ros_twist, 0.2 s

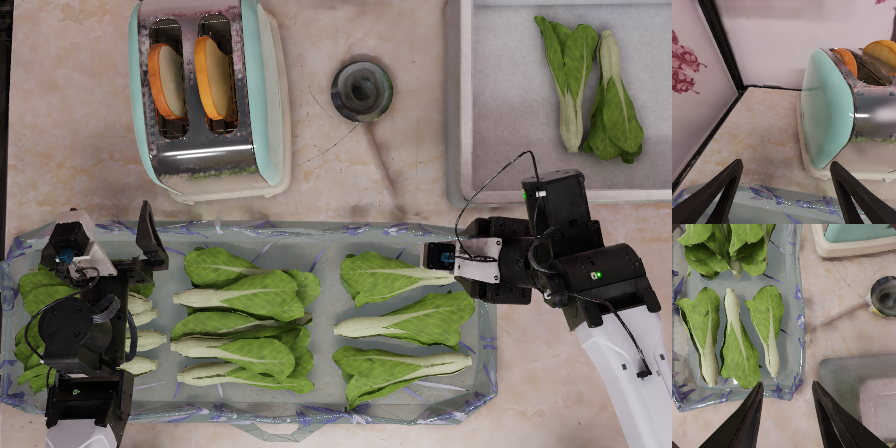R 356 -134 132, 4 48 -88, 100 -7 0, 52. L 410 328 145, 93 9 -36, 10 -99 2, 94. Camera 366 10 953, 4 3 -100, 0 -100 -3

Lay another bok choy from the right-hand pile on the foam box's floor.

right_twist: {linear: {x: -0.009, y: 0.005, z: -0.009}, angular: {x: 0.01, y: 0.03, z: 0.05}}
right_gripper: {position: 0.053}
left_twist: {linear: {x: 0.000, y: 0.000, z: 0.000}, angular: {x: 0.00, y: 0.00, z: 0.00}}
left_gripper: {position: 0.094}
